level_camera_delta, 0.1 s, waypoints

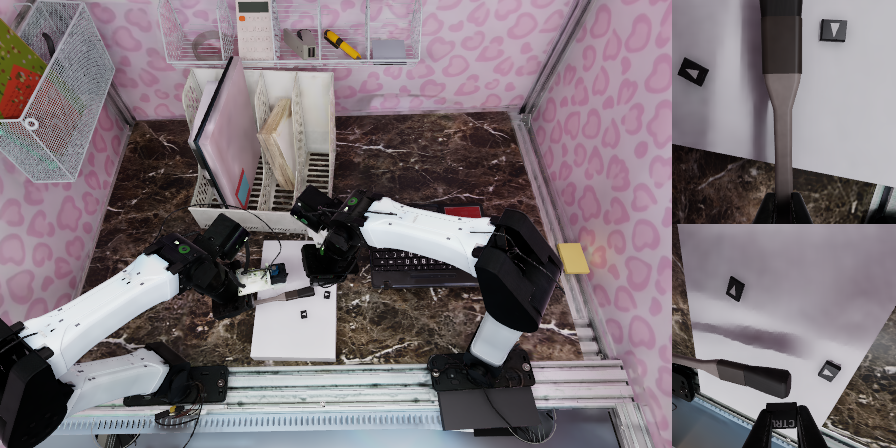R -55 765 306, -35 93 -13, 91 37 19, 16. L -195 790 271, 26 97 2, 22 -4 -97, 10. Camera 875, -2 87 50, 100 2 0

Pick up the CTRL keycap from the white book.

R499493502503499505495 L505483509503497499490
